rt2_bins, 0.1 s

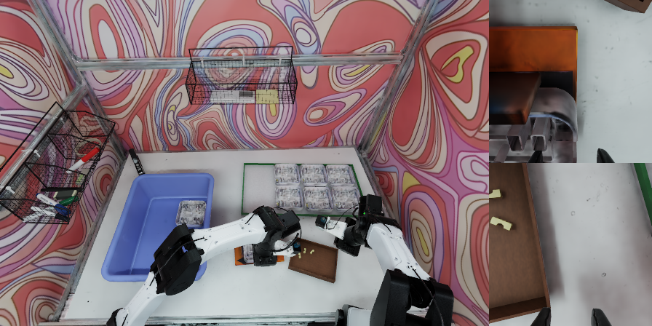R 262 -341 72, 32 15 -94, 86 -46 22, 27. L 217 -84 38, 1 5 -100, -100 -6 -1, 37. Camera -100 -44 873, 66 1 -75, -1 -100 -3

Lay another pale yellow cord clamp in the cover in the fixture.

0 128 128 128 128 128 128 179 128 128 131 126 126 128 151
